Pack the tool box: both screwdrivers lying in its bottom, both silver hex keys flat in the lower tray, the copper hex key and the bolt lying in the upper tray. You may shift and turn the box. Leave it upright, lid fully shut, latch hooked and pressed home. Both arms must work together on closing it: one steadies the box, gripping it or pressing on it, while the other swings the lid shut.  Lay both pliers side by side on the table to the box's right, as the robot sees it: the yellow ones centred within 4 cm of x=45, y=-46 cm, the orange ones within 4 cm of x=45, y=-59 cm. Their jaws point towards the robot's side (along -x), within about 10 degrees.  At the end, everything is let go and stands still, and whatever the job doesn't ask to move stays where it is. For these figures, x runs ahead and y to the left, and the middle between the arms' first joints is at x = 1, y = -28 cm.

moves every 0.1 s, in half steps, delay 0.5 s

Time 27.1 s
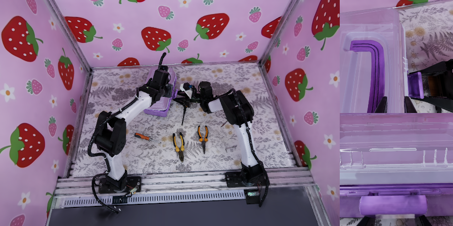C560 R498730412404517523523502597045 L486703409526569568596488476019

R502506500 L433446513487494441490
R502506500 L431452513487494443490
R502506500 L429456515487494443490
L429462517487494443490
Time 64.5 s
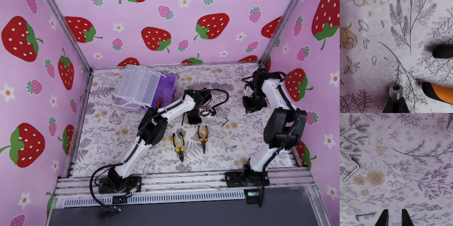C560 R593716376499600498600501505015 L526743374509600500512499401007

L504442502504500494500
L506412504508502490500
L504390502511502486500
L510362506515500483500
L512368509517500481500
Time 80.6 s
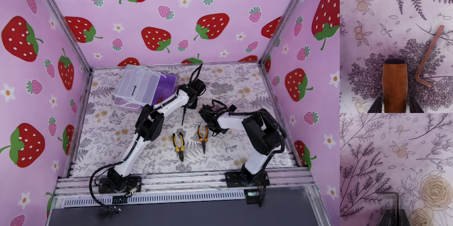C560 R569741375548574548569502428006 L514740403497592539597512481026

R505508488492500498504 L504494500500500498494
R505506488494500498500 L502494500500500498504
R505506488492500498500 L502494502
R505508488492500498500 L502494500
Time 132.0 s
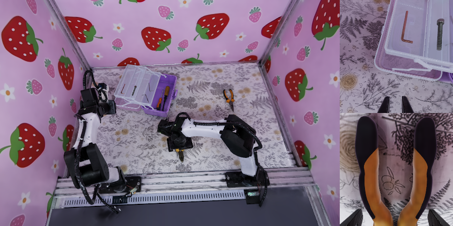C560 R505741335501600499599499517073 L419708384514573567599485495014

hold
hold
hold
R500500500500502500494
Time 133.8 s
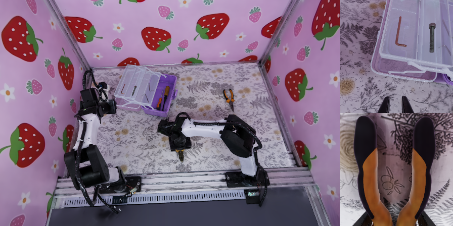C560 R505741335501600499599499517051 L420706384517570569598484492014

R500436502
R518424535
R539422568502504504500
R571440605502506504500
R588450626
R588456634504498506500
R582458638506494508500
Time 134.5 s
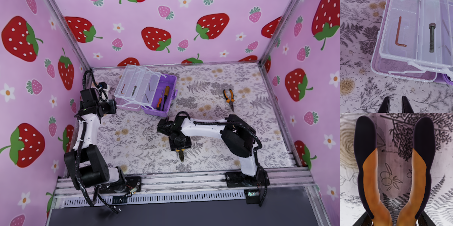C560 R505738336503600498599498517051 L420706384517570569598484492014

R576464636506490508500
R576476634504490504500
R580488632502490502500
R584488634502490500500
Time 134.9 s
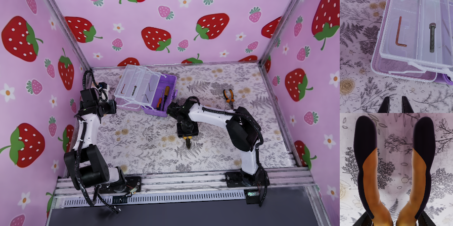C560 R519734356504600496600496507051 L420706384517570569598484492014

R582484628502490502500
R577480622502490502500
R560490591500490502500
R543502562500490500500
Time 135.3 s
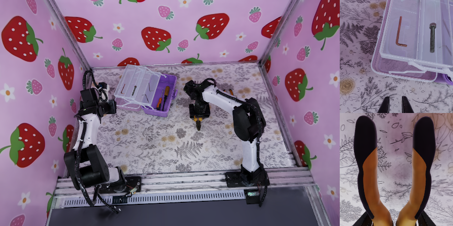C560 R533731379501600498600499503051 L420706384517570569598484492014

R519524523498490500500
R504538506498490500500
R494538502502492502500
R492540502504494502500
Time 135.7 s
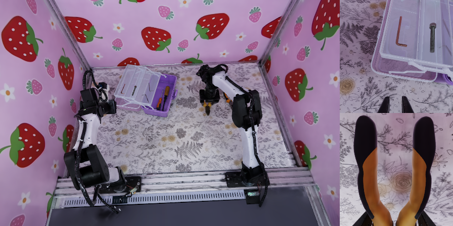C560 R547732402500600499600500501051 L420706384517570569598484492014

R490524506506494502500
R488508509506494502500
R487500511506494502500
R490498508504494502500
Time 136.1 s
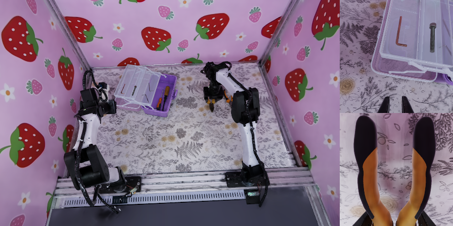C560 R551737404501600496600499503051 L420706384517570569598484493014

R490498506504494502500
R490498506504494502500
R490498506
R494498504
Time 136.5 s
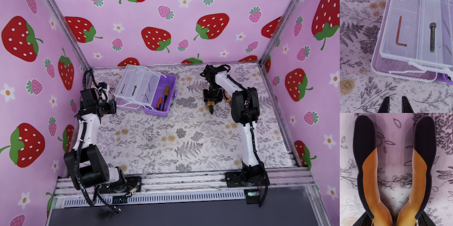C560 R551741404501600496600499503051 L420706384517571569598484493014

R494498504
R496498504
R496498504
R496498504
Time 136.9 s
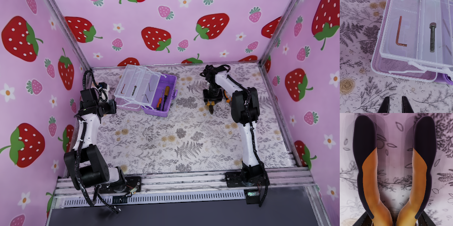C560 R551741404501600497600499504051 L420706384517571569598484493014

R496498504
R496498504
R498498504
R498498504
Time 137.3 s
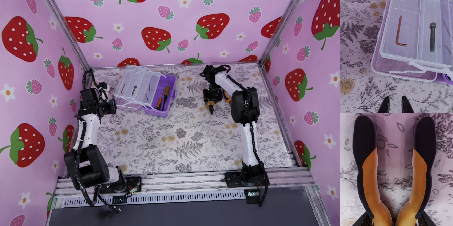C560 R551741405501600497600499505051 L420706384517571569598484493014

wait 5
R504498496
R504498494
R504498494
R504500494498502500514
R502500494498502500512
R502500494498502500508
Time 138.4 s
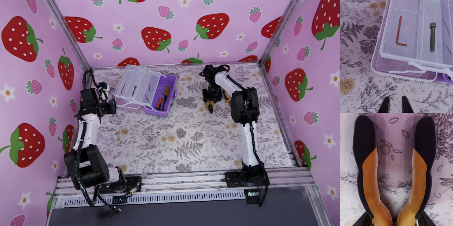C560 R550741406501600499600500506051 L420706384517571569598484493014

R502500494
R502500496
R502500496
R502500496
R502500494
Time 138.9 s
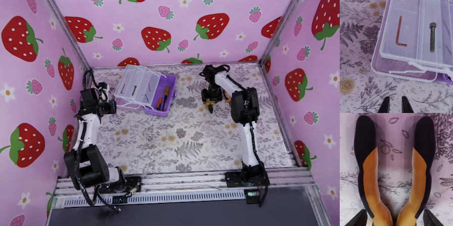C560 R550741406501600499600500506063 L420706384517571569598484493014

R500470494
R500442494
R482424495509494514500
R462414494521490531500
R437428485536482554500
R414442490547474570500
R396454503558466581500
R383456521568458585500
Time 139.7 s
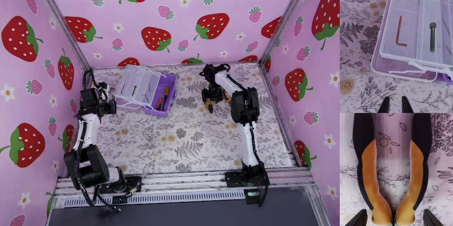C560 R550738405501600497600500505063 L420706384517571569598484493014

R377452528574454587500
R377442530580450588500
R376428532584446586500
R379418529588442580500
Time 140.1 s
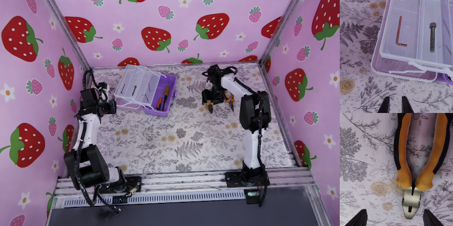C560 R543731396475596508596524513063 L420706384517571569598484493014

R389412525585444572500
R403414518579448564500
R425430515564460549500
R446452510548468536500
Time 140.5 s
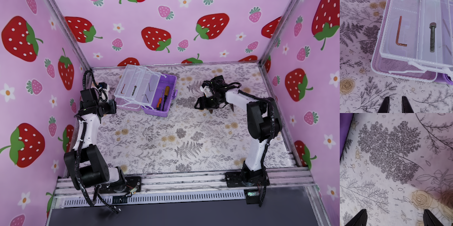C560 R530733393439577521577551537063 L420706384517571569598484493014

R464468506535478524500
R476474505525484515500
R484482503520490511500
R488488501516492509500
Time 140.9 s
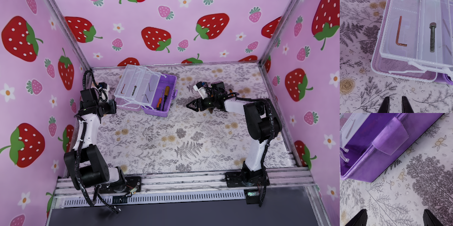C560 R518726395418551525553555564063 L420706384517571569598484493014

R488492501514492507500
R490494502512492507500
R490494502510494504500
R494494502508496502500
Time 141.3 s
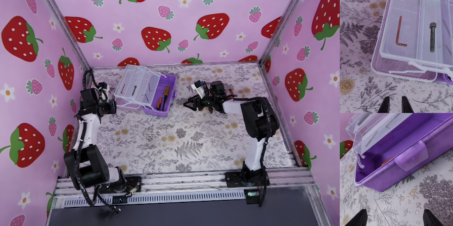C560 R514722396411540523542552574063 L420706384517571569598484493014

R496494502506498502500
R498496502
hold
hold
